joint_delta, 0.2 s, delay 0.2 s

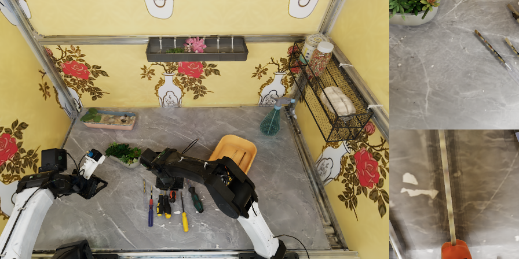R joints 54 126 97 -58 8 58, 277 32 32, 15 -3 -99, -6 -100 2, 16. L joints 11 60 47 -54 27 33, 237 274 151, 43 -38 -82, -50 -85 13, 32. Camera -130 -63 889, 63 0 -77, -1 -100 -1

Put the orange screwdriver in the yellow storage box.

R500469629354500500484 L500500500500500500501
